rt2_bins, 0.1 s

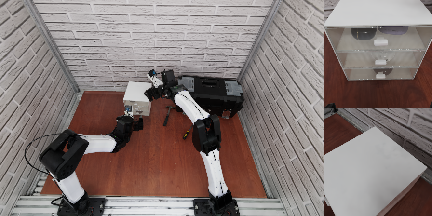R 563 7 212, 57 61 -56, 72 -70 -3, 87. L 432 114 119, 92 -6 -38, -6 -100 0, 87. Camera -116 -48 884, 63 -1 -78, 1 -100 1

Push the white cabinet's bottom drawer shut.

0 128 128 127 127 129 128 0 128 128 128 128 128 128 0
